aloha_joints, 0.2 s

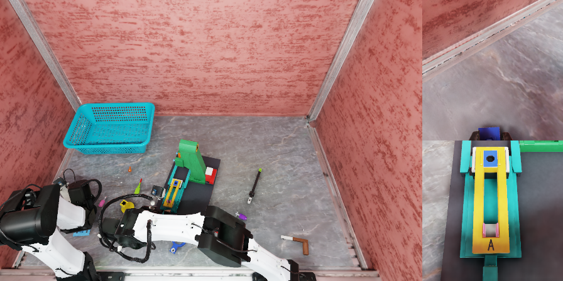R joints 78 132 110 -70 45 93, 207 97 86, 69 -18 -70, -24 -97 1, 44. L joints 13 98 17 44 -33 -23, 296 465 17, 53 68 -50, 78 -62 0, 16. Camera -123 -66 882, 63 -1 -78, 0 -100 1
[0.223, 1.706, 0.290, 0.776, -0.576, -0.400, 0.17, 1.355, 2.304, 1.915, -1.227, 0.791, 1.625, 0.46]

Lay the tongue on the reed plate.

[0.223, 1.706, 0.290, 0.776, -0.576, -0.400, 0.10, 1.355, 2.304, 1.915, -1.227, 0.791, 1.625, 0.46]
